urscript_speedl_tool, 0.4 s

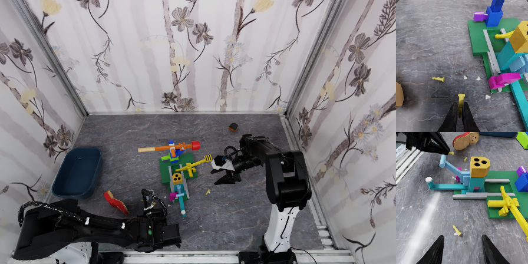R 70 802 422, -81 56 -19, -23 0 97, 44. L -176 839 308, -11 59 80, 99 0 14, 4. Camera 903, 0 77 64, 100 0 0

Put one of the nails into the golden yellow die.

speedl(in_tool([-0.004, 0.001, 0.002, 0.00, -0.01, 0.00]), a=5) # right
rq_move(133) # right
speedl(in_tool([-0.001, 0.001, 0.000, 0.00, 0.00, 0.00]), a=5) # left
rq_move(255) # left
